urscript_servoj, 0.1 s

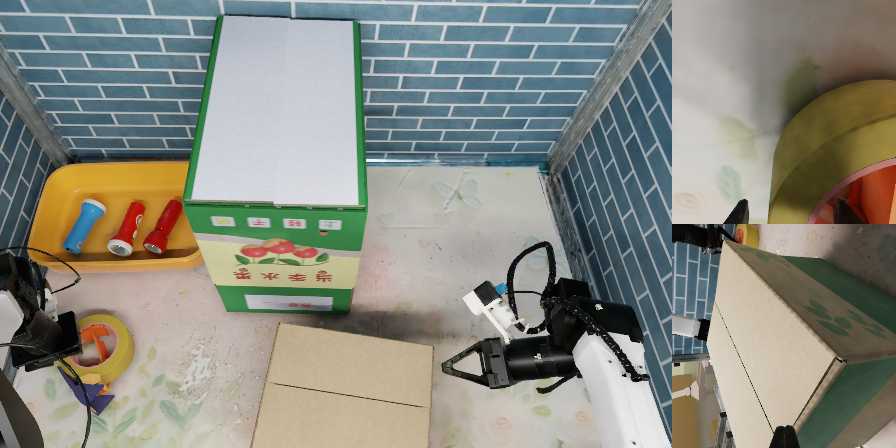R joints -12 78 61 -86 -58 -33, 202 -200 216, 5 85 -52, 27 -51 -82, 0. L joints 26 102 66 -53 -2 4, 278 447 52, 0 3 -100, 38 -92 -3, 45. Camera -5 5 963, 52 -5 -85, -2 -100 4
servoj([-0.2079, 1.3528, 1.0603, -1.4982, -1.0054, -0.5675]) # right
rq_move(255) # right
servoj([0.4620, 1.7833, 1.1561, -0.9244, -0.0276, 0.0639]) # left
rq_move(132) # left

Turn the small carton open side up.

servoj([-0.4024, 1.1602, 0.6845, -1.3394, -1.0687, -0.9116]) # right
servoj([0.4294, 1.6925, 1.2716, -1.1641, 0.0333, -0.0478]) # left
rq_move(126) # left
